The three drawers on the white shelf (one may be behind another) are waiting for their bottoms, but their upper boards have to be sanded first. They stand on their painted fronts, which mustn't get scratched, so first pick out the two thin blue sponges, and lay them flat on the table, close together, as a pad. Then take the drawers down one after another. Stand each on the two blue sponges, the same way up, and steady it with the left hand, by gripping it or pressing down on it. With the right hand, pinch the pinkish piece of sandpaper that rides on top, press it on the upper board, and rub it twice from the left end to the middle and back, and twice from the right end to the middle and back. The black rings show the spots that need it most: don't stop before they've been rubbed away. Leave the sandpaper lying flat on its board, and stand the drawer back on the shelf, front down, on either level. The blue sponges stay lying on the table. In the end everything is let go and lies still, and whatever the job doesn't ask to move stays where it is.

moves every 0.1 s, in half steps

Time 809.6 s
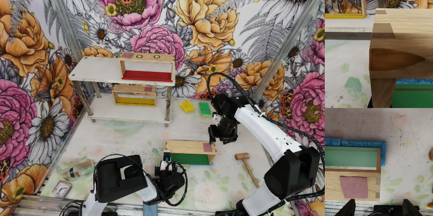C546 R570658348501600499600499504060 L513686348501517598600501498007

R631472479496492500500 L502494504
R621476480496494500500 L502494504
R607476485498494502500 L502494504
R580476490502494502500 L504464504502496496495
R562478493502494502500 L504436506503496490494
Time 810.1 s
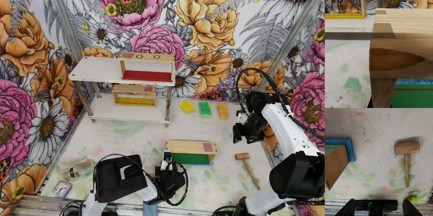C546 R597653347501600498600499500060 L513685348501518598600502499007

R538486492500496502500 L502400508503498488494
R524492495500498502500 L501370512503502484494
R512498495 L474366531507506478494
R504500496 L445378553511510471494
L405414567511510477494
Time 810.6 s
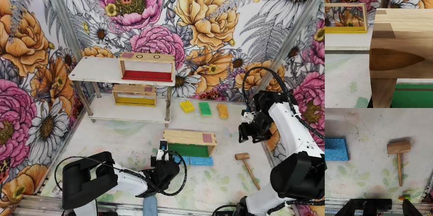C546 R601651346501600499600499501060 L509670352505518598600500495007

L389442570511514481495
L393444569513518481494
L401434569517522477495
L407420569521522475494
L407414569525524475494
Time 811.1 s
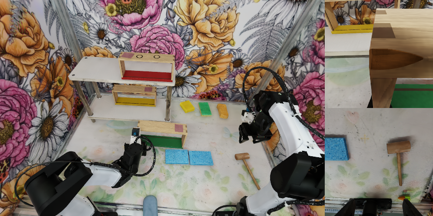C546 R601651346501600499600499501060 L475671367504525597600503495007

L405414569527522479494
L405416567527520481494
L417418560529518485494
L427414556529516486494
L448410551531514488494
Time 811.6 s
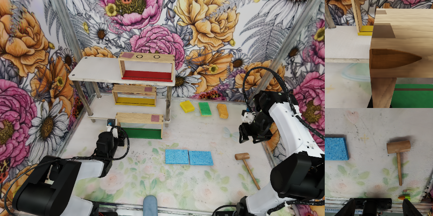C546 R601651346501600498600499501060 L449671377503527596600499497007

L460408550534510490494
L476422541530508494494
L484438531526506497494
L495434526526504497495
L503426524528504495495
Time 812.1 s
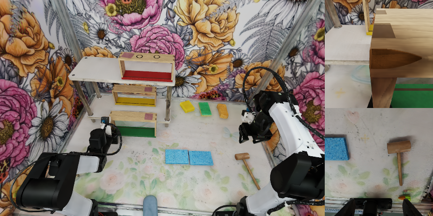C546 R601651346501600499600499501060 L442673380503529596600500497007

L507420524530504494494
L507420524530504492495
L507418524530504492494
L507418524530504492494
L505424522530502492494
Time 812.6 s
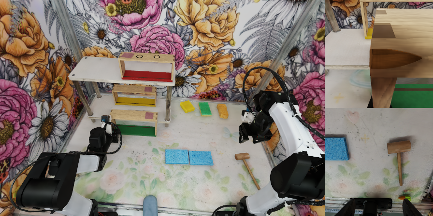C546 R601651346501600499600499501060 L443670382505526596600500495007

L503436516526502493494
L498452508520500495494
L498466504514500495494
L498478502508498498495
L500486500
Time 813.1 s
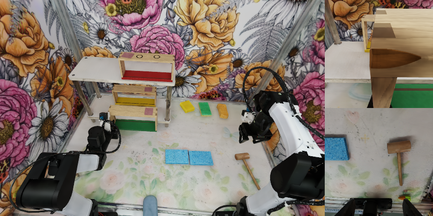C546 R601651346501600499600499501060 L443663384506517598600498494007

L500492500
hold
hold
L498504500
L498504500
L498504500
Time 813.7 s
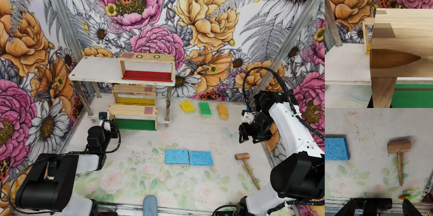C546 R601651346501600499600499501060 L443662384506516599600498495007

L500504500
L498504500
L500504500
L500506500
L500506498
L500506498
L500506498
L501508520
L502510540496502502495
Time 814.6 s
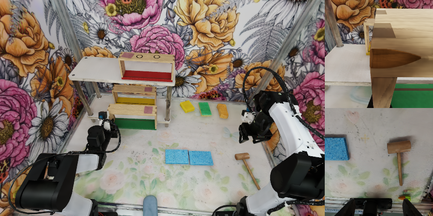C546 R601651346501600499600499501060 L443661385505515599600498495007

L506514578494502502494
L507526602490502503494
L510532614488502505494
L508536616488502505495
L507536596490502505495
